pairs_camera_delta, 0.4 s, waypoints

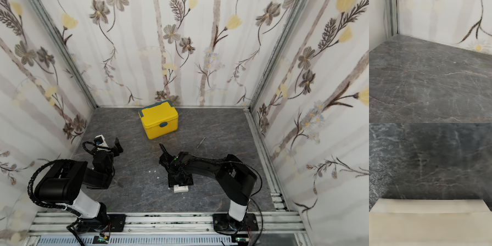R -20 314 852, -1 64 77, 99 -8 8, 72. L -421 108 910, -29 -63 72, 95 -28 13, 95. Camera 888, 1 -64 -77

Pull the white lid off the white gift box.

R: position x=+6 y=-17 z=-28 rotation rx=-4.0 ry=+3.7 rz=+5.2 grip=-4 | L: position x=+30 y=+27 z=-6 rotation rx=-3.4 ry=+1.6 rz=+3.5
